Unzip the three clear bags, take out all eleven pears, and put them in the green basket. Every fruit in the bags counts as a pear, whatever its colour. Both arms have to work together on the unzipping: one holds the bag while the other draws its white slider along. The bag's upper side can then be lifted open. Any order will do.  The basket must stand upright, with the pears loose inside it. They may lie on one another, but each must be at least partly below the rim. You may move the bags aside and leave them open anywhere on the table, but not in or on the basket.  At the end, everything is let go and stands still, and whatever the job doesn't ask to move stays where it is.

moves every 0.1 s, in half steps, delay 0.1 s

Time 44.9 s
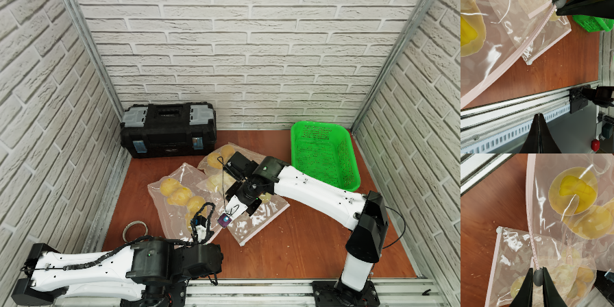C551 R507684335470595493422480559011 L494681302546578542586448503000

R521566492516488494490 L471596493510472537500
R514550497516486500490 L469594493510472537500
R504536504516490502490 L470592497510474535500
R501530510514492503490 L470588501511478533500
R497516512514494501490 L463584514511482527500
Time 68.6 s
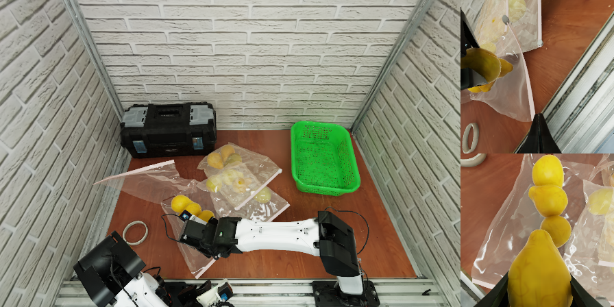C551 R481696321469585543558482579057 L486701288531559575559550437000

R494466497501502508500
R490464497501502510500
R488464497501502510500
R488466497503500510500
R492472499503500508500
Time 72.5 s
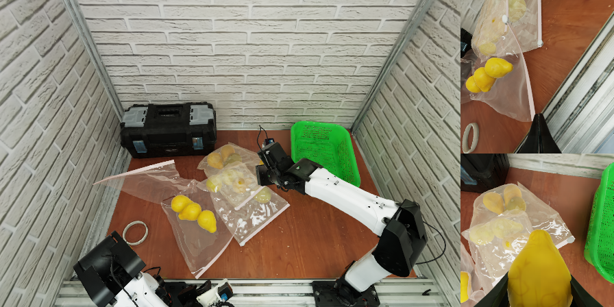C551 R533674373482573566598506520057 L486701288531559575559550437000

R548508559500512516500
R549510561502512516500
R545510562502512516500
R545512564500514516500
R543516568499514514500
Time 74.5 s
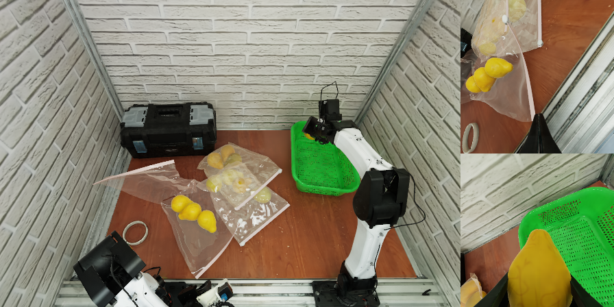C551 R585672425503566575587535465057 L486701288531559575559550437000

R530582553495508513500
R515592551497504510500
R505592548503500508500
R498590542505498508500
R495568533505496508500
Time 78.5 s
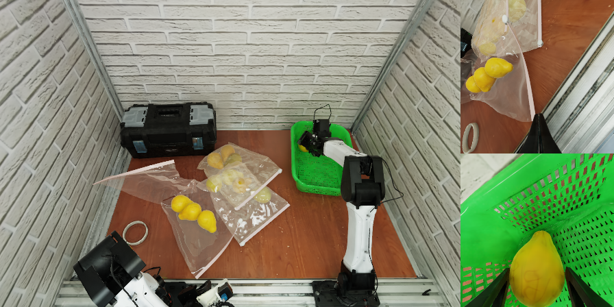C551 R590707436502568573584539461069 L486701288531559575559550437000

R502452482
R500406464
R497364450
R496336446
R486360439498500500508
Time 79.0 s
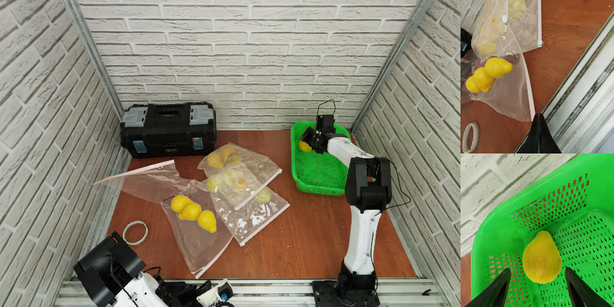C551 R590690432503566575584539462069 L486701288531559575559550437000

R475396434492498501508
R456442426489490495505
R442468422491480489500
R437484420492474485500
R436496422492472481500
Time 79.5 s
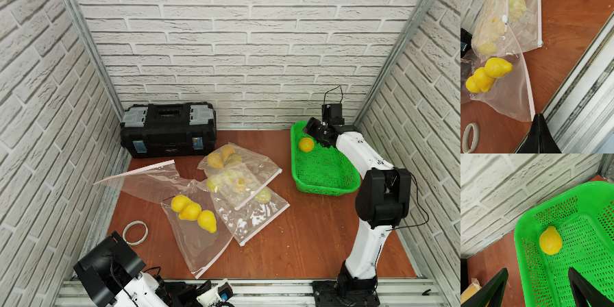C551 R583674420500566576587537467076 L486701288531559575559550437000

R436500428496472480500
R434504430498474480500
R435500432500474480500
R435492440504474481500
R438490442506474481500
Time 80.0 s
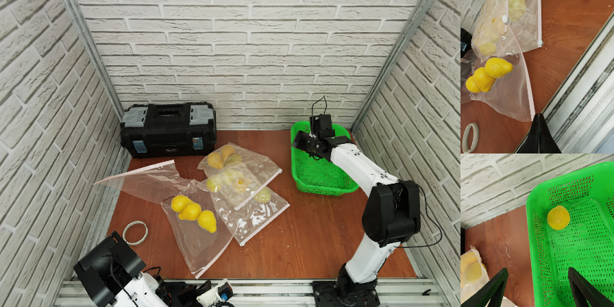C551 R570676405495568573594527482076 L486701288531559575559550437000

R438492442506474481500
R435494440506474481500
R437494440504474481500
R437494438504474481500
R439494438504474479500
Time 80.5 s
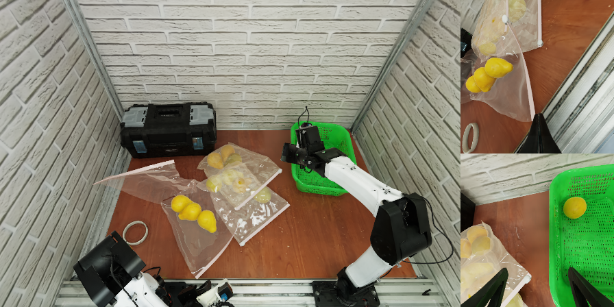C551 R556675392489567574598518499076 L486701288531559575559550437000

R441498438504476479500
R441500438504476479500
R443502436502476480500
R443502436502476480500
R445504433502476480500
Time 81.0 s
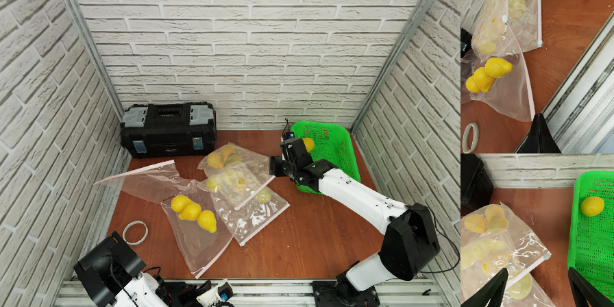C551 R542674379482565574598508516076 L486701288531559575559550437000

R447508431500478478500
R451510431500478476500
R451510431500478476500
R452510429500478476500
R454510428500478476500
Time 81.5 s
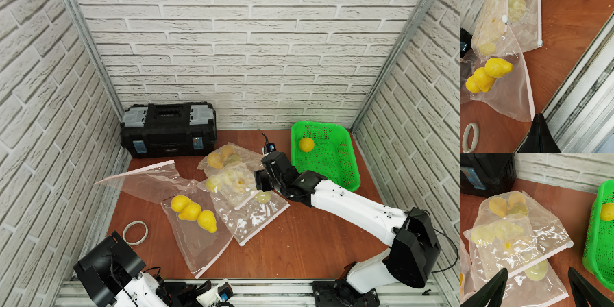C551 R528674366476565572595499532076 L486701288531559575559550437000

R455510430500478476500
R455508432500478476500
R453506435500478476500
R449506437501478474500
R443506440501478474500
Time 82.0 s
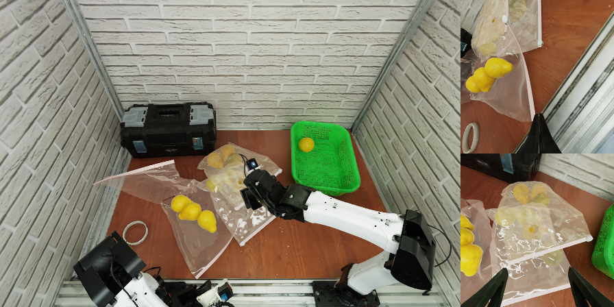C551 R518675353472567569588490546076 L486701288531559575559550437000

R443512440501476474500
R446518441501476472500
R448520441503474472500
R444526444503474472500
R442532446503474472500
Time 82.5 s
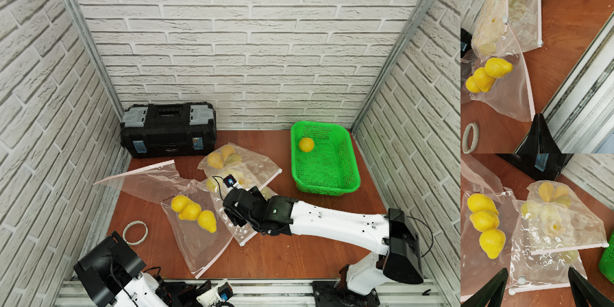C551 R505676340468569565578480560076 L486701288531559575559550437000

R442534450503476472500
R443546458503478474500
R446556463503480476500
R451562469504480477500
R464544480504486483500
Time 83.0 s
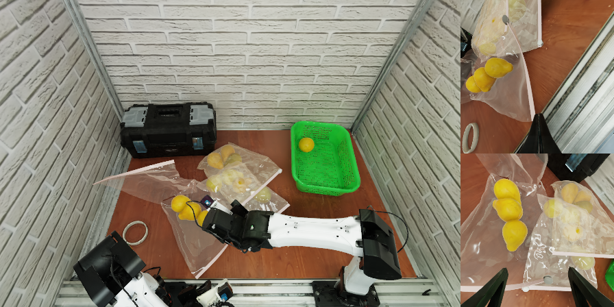C551 R493686330467573560563469571076 L486701288531559575559550437000

R467534487505488489500
R467528491505488491500
R465530492505488491500
R471528493503490492500
R475524493503492492500
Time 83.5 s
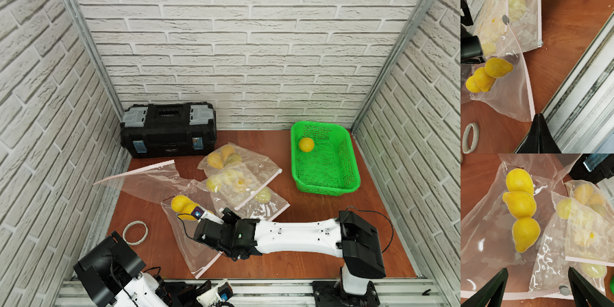C551 R488692328467574559557465575076 L486701288531559575559550437000

R477520494503492494500
R477520492501492494500
R479522492501492494500
R481524492501492492500
R481524492501492492500
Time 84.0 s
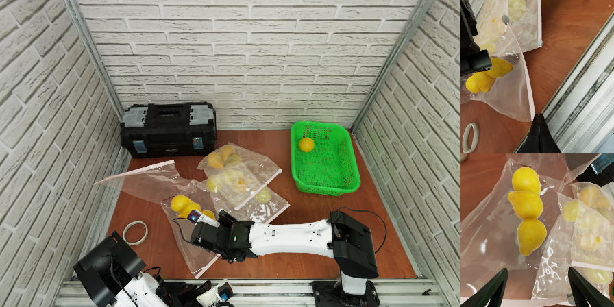C551 R486694328466573559554464576076 L486701288531559575559550437000

R479524490501492492500
R483518492501494494500
R487514491502494496500
R491510495500496496500
R493510495500496496500
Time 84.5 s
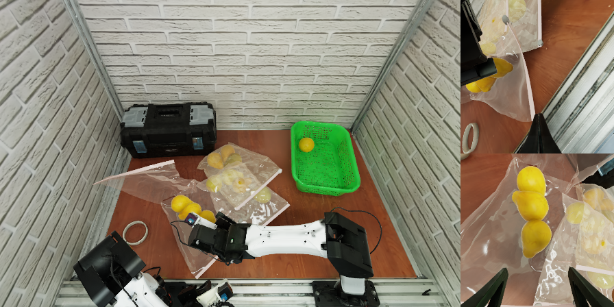C551 R484696327466573559553463577076 L486701288531559575559550437000

R495512494499496494500
R495512494499496494500
R495512494499498494500
R497508494
R500504496
